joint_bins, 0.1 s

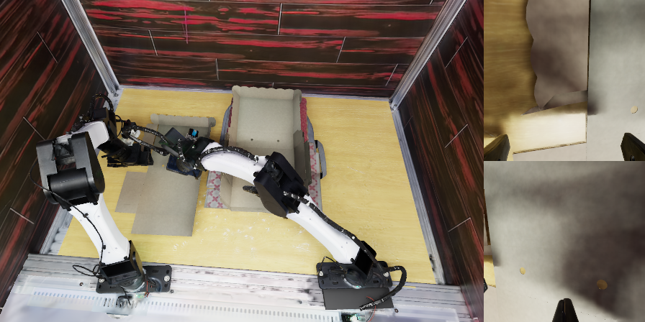R joints 56 150 131 -38 5 65, 358 212 30, 37 39 -84, -9 -89 -45, 0. L joints 13 111 72 -43 13 17, 376 357 31, 19 -20 -96, -9 -98 18, 89. Camera -173 2 889, 54 0 -84, -2 -100 -1

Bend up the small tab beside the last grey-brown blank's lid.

128 128 126 130 128 128 0 128 128 128 128 128 128 254
